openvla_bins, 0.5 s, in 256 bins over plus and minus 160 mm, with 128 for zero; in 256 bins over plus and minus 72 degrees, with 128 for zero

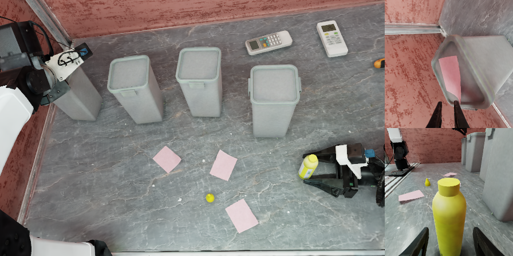R 267 93 660, -96 -4 29, 17 -88 45, 56. L -344 -123 684, -35 -22 91, 50 78 38, 13. Camera 697, -16 -46 -87

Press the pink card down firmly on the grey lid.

128 128 128 128 128 128 156 125 119 111 129 131 127 36
